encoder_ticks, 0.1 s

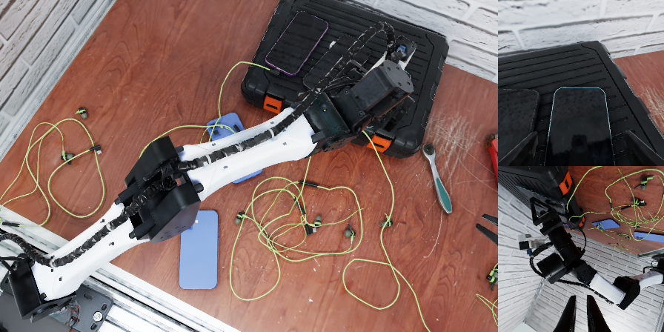R joints -17 95 89 -73 -60 75, 356 -259 257, 33 80 -49, -91 14 -38, 13. L joints -37 152 140 -22 -18 -14, 589 -79 116, 81 -23 -54, -25 -97 3, 84. Camera 149 1 758, 28 12 -95, 42 -91 1
1857,3134,3058,1213,1361,2898,13,1626,3781,3640,1801,1839,1894,84

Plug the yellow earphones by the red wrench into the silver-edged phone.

1857,3134,3058,1213,1361,2898,13,1625,3818,3704,1734,1826,1891,85
